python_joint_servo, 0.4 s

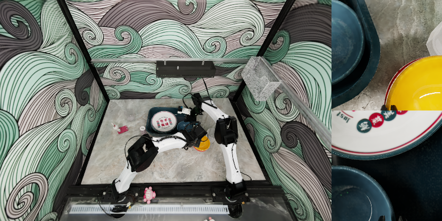R joints 14 141 125 -64 -27 -61, 475 -98 62, 4 47 -88, 98 -19 -6, 15. L joints -59 123 94 -29 -17 -31, 308 -131 77, 50 -30 -82, -42 -90 7, 6. Camera -125 53 884, 65 0 -76, 0 -100 0
right.servo_j([0.251, 2.453, 2.173, -1.124, -0.463, -1.067])
right.gripper.move(0.015)
left.servo_j([-1.032, 2.150, 1.644, -0.511, -0.296, -0.539])
left.gripper.move(0.006)

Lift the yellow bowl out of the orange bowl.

right.servo_j([0.248, 2.444, 2.254, -1.225, -0.453, -1.071])
right.gripper.move(0.014)
left.gripper.move(0.000)
